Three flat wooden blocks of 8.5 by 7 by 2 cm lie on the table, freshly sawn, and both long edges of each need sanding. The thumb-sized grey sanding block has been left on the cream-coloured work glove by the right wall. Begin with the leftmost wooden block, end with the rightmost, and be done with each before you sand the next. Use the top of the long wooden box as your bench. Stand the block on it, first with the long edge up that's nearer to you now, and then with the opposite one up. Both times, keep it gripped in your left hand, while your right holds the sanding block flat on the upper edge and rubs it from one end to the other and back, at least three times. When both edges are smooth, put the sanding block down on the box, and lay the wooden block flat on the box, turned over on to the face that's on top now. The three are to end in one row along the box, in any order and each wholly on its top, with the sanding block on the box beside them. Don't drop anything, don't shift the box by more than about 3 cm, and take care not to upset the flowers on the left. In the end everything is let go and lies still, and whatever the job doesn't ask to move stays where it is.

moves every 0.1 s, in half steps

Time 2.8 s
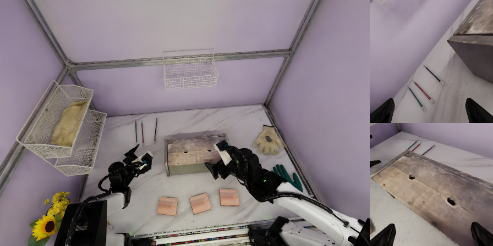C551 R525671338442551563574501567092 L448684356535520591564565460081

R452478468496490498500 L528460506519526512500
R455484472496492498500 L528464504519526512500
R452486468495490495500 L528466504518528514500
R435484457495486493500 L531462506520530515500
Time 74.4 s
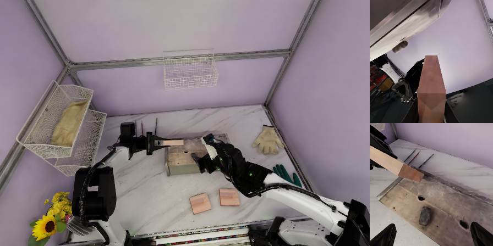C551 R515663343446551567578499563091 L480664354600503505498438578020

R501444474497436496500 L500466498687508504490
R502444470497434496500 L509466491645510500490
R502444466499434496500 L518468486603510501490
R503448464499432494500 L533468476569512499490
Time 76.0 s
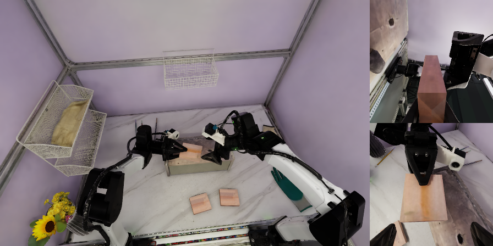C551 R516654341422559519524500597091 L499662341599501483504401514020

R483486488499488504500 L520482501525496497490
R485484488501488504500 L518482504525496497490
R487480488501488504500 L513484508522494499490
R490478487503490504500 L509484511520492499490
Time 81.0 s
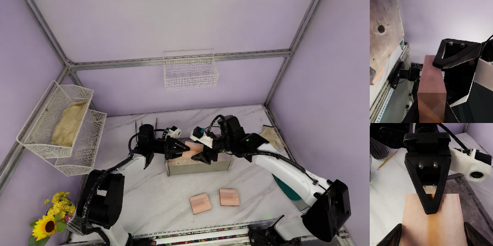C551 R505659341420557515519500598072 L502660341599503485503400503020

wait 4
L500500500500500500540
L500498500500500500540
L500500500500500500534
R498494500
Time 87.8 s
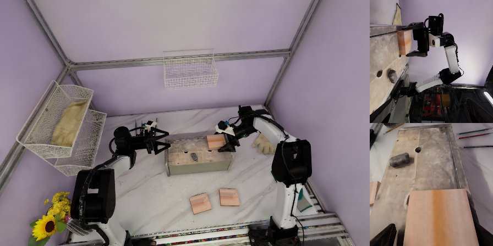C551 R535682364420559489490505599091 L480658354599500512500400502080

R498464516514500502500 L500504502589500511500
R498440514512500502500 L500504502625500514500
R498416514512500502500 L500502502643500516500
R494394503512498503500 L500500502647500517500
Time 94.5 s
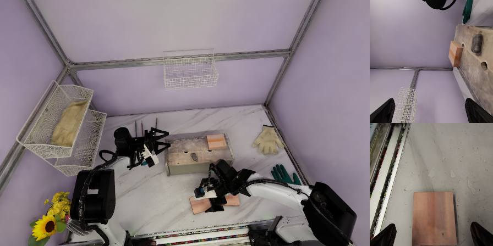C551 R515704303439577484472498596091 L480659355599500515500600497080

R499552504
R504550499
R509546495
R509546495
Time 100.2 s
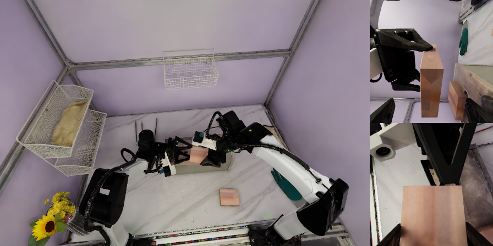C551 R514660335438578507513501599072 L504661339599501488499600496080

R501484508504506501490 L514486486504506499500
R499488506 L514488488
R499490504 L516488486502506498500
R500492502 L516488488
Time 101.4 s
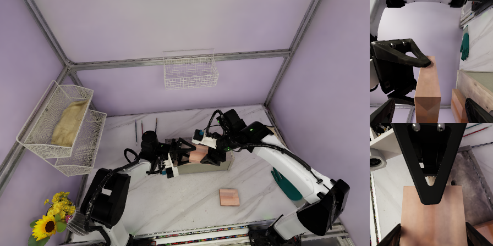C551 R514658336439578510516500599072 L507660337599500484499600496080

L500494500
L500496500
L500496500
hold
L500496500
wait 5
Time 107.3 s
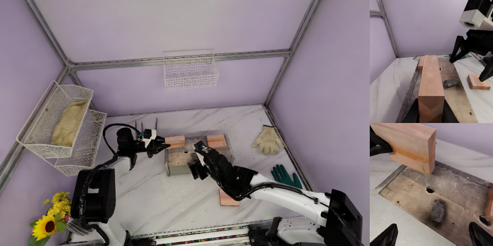C551 R507674340455556570582495557087 L480666355599504515514508401020

R496508550524556519500 L500522498486508496490
R505504543520542517500 L501516496490508497490
R507498537516532516500 L501506494498508498490
R506502531514524514500 L501502490502510498490
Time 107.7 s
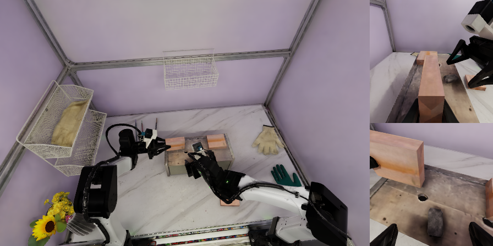C551 R506677344464549579590496544087 L480670355599504514514498401020

R505508525511520509500 L501502490502510498490
R505510521509516507500 L501506490500510498490
R504508519507514507500 L501504490502510498490
R504508519507514507500 L501502490502510498490
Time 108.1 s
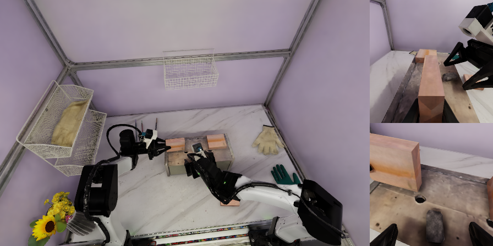C551 R506680346465548581591496541087 L480672355599504513514495401020

R504510517507514507500 L501502490502510498490
R506510517507514505500 L501500490504508499490
R506504515505512505500 L501498492506508497490
R506496515505512505500 L501494492508508497490
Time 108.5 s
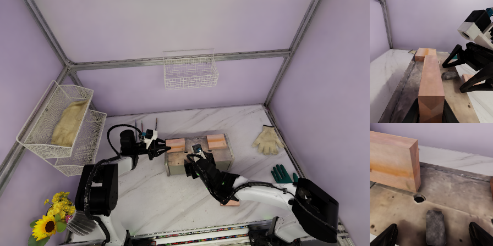C551 R506682346466547581591496540087 L480673355599504513513493401020

R506494513505512505500 L501494490508508497490
R506494513505512505500 L502492488508508499490
R506494513505512505500 L502490488510508499490
R506494513505512505500 L501492490508508499490
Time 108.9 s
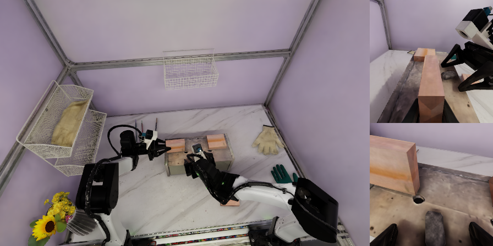C551 R506682347467546582592497539087 L480674355599503511512494401020

R507494511506510503500 L501492494506506499490
R505494507504506502500 L501492496
R501494504 L500494500
L500496502
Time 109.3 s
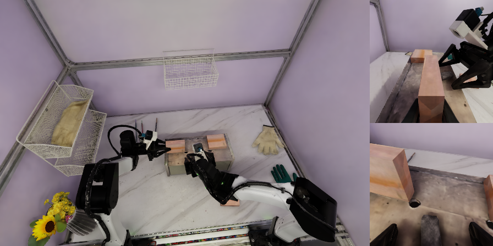C551 R507681348470544584594497535087 L480673354600503509509496400020

L499496504
L499496504
L499498504
L499498504
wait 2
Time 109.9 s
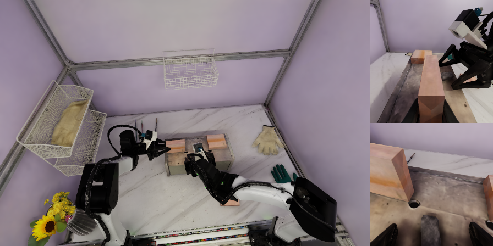C551 R507681348470544584594497535087 L480673354600502509509497400020

hold
hold
hold
R498500498500500500460
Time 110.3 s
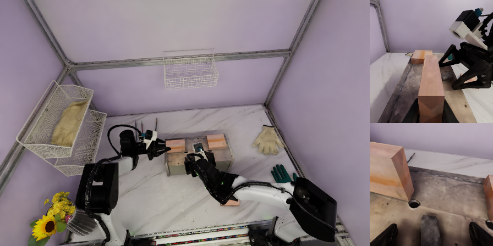C551 R507681348470544584594497535079 L480672354600502509509497400020

R498500498500500500460
R500500500500500500460
R500500500500500500460
R500502500500500500461
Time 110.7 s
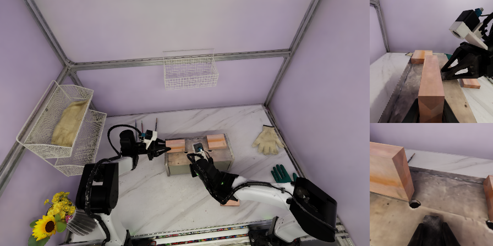C551 R507681348469544584594497535022 L480672354600502509509497400020

R500502500500500500479
R500502500500500500479
R500502500500500500479
R500490498 L500508500
R502480496 L500514500
R503458492 L500516500
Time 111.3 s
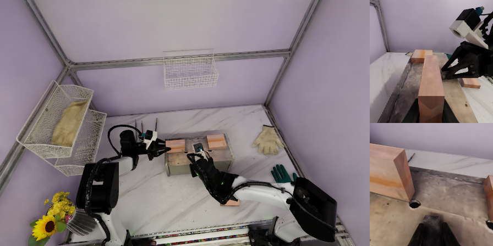C551 R507681348470544584594497535022 L480673354600502509509496400020

R505436489 L500516500
R508408485 L500516498
R510388483 L500516498
R512406485 L501512496
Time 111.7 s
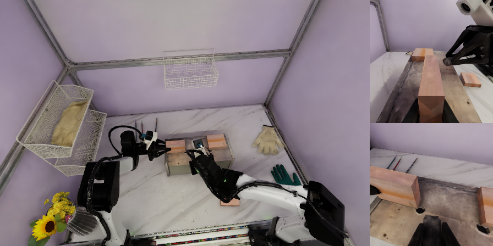C551 R506670347468544584593498536022 L480675355600502509509497400020

R500420500 L501512496
R488432515 L501510496
R479434524499504496490 L501510496
R467448536499504496490 L501510496
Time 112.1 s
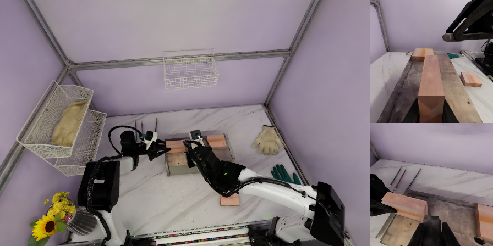C551 R501657349467542585593500536022 L480675355600502509509498400020

R467472538497504494490 L501510496
R469486538495504491490 L501510496
R476490533497504494490 L501510496
R487500523499504496490 L499510496
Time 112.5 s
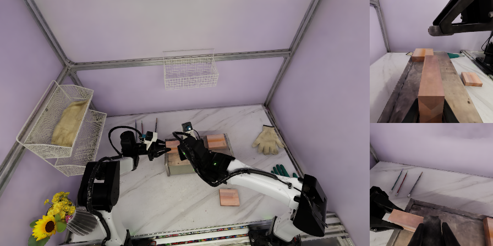C551 R495655354469543584594498535022 L480675354600502509509499400020

R496510516 L500510498
R503518510 L500510498494498499490
R503518510 L500510498494500499490
R503516510 L500508498494498501490
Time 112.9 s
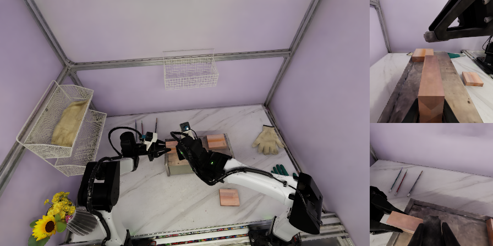C551 R494657355469544584594497535022 L480675354600502510510500400020

R503520510 L500508500494500501490
R502524512 L500508500494500501490
R503524510 L500508500492500499490
R503516508 L500508498492500499490
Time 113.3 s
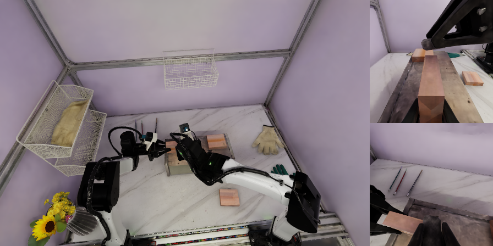C551 R493659356470545584594497535022 L480675354600502509509500400020

R503508506 L500508498492500499490
R505504507 L500508500494500499490
R505504507 L500508498
R505504507 L500508498
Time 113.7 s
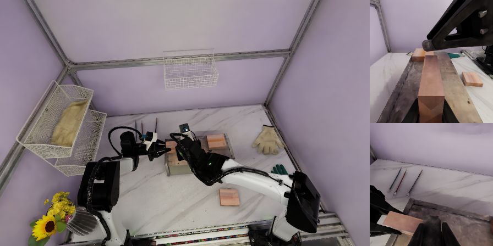C551 R493659356470544584594498535022 L480675354599502510510499400020

R505506507 L500508498
R505506505 L500506500
R504506502 L500506500
R502504500 L500506500
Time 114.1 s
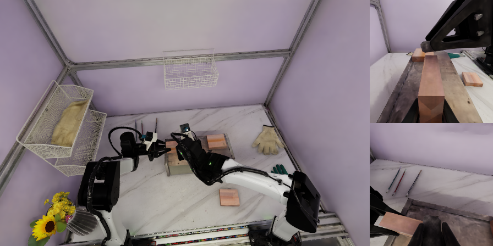C551 R493660357470544585594498534022 L480675354600502510510499400020

L500506500
L500506500
L500506500
L500506500
L500506500
L500506498
R500514502 L500506500
R499528506 L500506500
R493528505 L500506500
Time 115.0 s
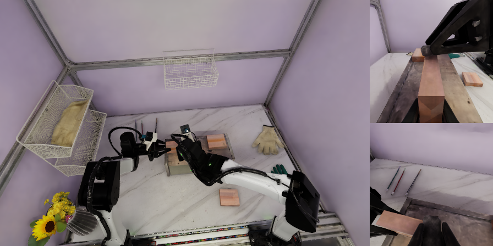C551 R494662357471544585594497534022 L480675354600502510510499400021

R487518504 L500506500
R472510500 L500506498
R458512497 L500506498
R440512494 L500506498
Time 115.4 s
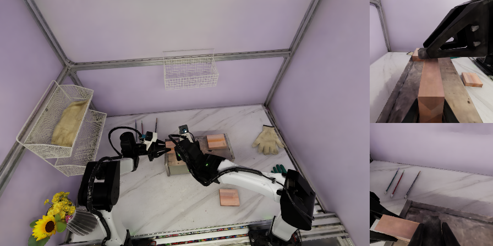C551 R491663358473542587595497532022 L480675354599502510510498401021

R429512491 L500504498
R421512484494496499490 L500504498
R422512480492492499490 L500504498
R430512479490492499490 L500504498
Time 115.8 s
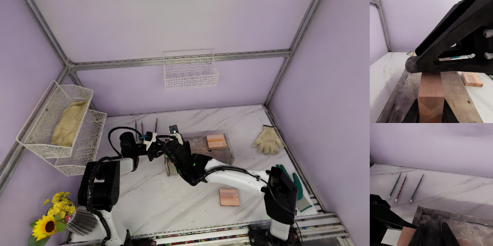C551 R482663359475540588596496529022 L479675354599502510510498401020

R440510478490490499490 L500504498
R458510481490492499490 L502504498
R474510483492492499490 L502504498
R496512485492494499490 L502504498
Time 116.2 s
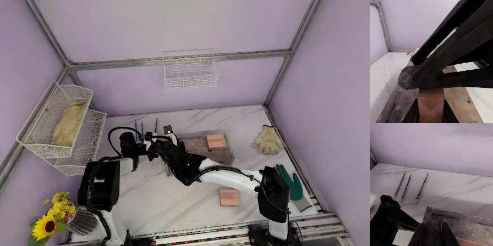C551 R477663358474541587595496530022 L479675354599502510510499401020

R510514487492492499490 L502504498
R532514490492492499490 L502504498
R554514489492492497490 L502504498
R574514491491494493490 L502504498
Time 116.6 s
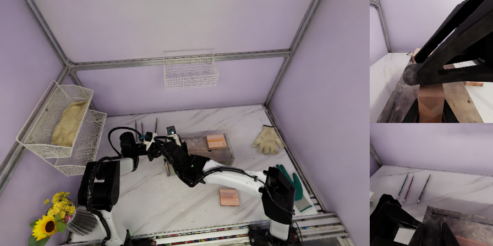C551 R480663357469540586594501533022 L479675354599502510510500400021

R589514497491496489490 L500504498
R589512501494498487490
R586512503494498487490 L500504500
R568510501494498487490 L500504500
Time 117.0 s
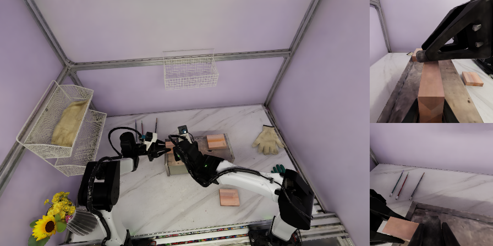C551 R491663358469541586594502533022 L480675354599502510510500400021

R555508499496498487490
R529508496496498487490
R513510494495498489490 L500504500
R491510491495500489490
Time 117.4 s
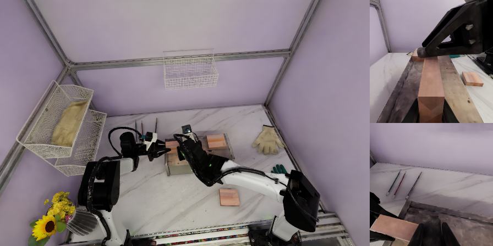C551 R494663358469541586594501534022 L480675354599502510510500400021

R471512490495500489490
R449510489495500489490 L500504500
R429512487495498493490
R421512484495498495490 L500504498
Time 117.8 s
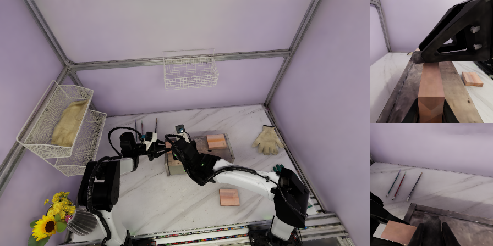C551 R487663359473541587595497531022 L479675354599502510510499401020

R420512480492496497490
R428510479492494497490 L500504498
R436508478490492499490 L500504498
R458508481492494497490 L502504498
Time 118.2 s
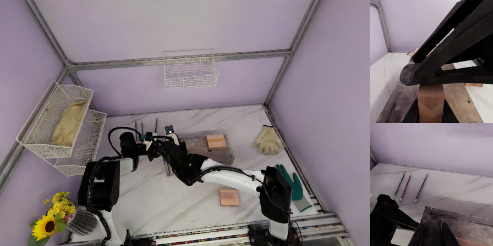C551 R478663358473541587595497531022 L479675354599502510510499401020

R474510485492494497490 L502504498
R498510488492494497490 L502504498
R511512489492494499490
R532512490492494499490 L502504498
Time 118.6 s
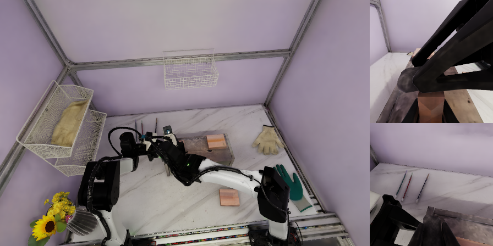C551 R477663358472541587595498531022 L479675354599502510510499401020

R548514488492494497490 L502504498
R564514492493494493490 L502504498
R569514495493496491490 L502504500
R565514498493498489490
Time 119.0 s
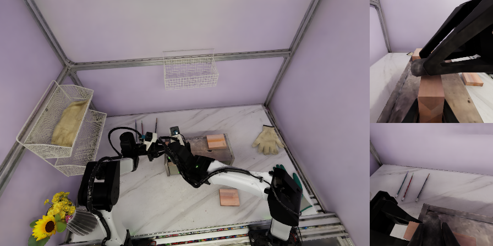C551 R483663357468540586594502534022 L479675354600502510510500400021

R559512499494500487490
R550512500494500487490
R548510500494500487490
R546510500494500487490
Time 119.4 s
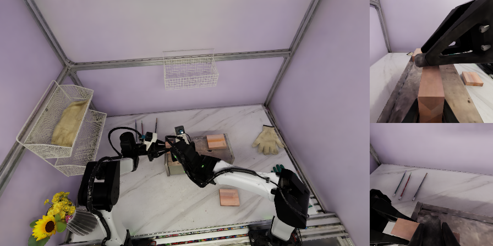C551 R487663357468540586594502534022 L479675354600502510510500400020

R546508500494500487490
R544506500494502487490
R545504498494502487490
R539502497496502487490
